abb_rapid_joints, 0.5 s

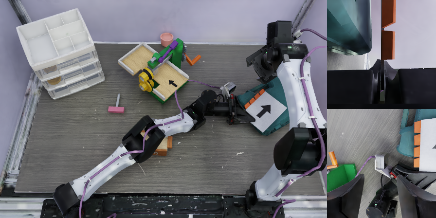R joints -2 97 98 -58 11 54, 414 -321 237, 53 -19 -82, -75 -56 -35, 49. L joints -53 173 138 36 40 -90, 311 -335 74, -6 -100 2, -1 2 100, 3. Camera -153 4 980, 49 -1 -87, -1 -100 0
T_ROB_R: MoveAbsJ [-2.1,96.7,97.8,-57.8,10.5,53.6], vmax, fine, tool0;
T_ROB_R: g_MoveTo 49.5;
T_ROB_L: MoveAbsJ [-52.9,173.2,137.8,36.4,40.3,-89.6], vmax, fine, tool0;
T_ROB_L: g_MoveTo 3.0;

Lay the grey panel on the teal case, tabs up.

T_ROB_L: MoveAbsJ [-53.0,175.5,138.8,36.8,39.8,-89.8], vmax, fine, tool0;
T_ROB_L: g_MoveTo 0.0;
